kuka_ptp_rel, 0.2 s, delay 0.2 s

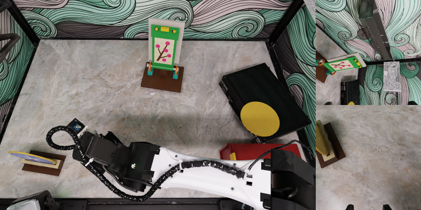R joints 75 106 78 -16 12 17, 167 175 156, 38 62 -68, 82 -57 -6, 27. L joints 16 69 92 -46 45 -58, 321 270 453, 82 -51 -27, 8 -35 93, 73. Camera 11 -5 708, 47 -1 -88, 0 -100 1

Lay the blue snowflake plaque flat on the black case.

R: PTP_REL {A1 0.55, A2 3.60, A3 4.22, A4 0.64, A5 -2.01, A6 -2.96}
R: GRIP(28.7)
L: GRIP(73.7)
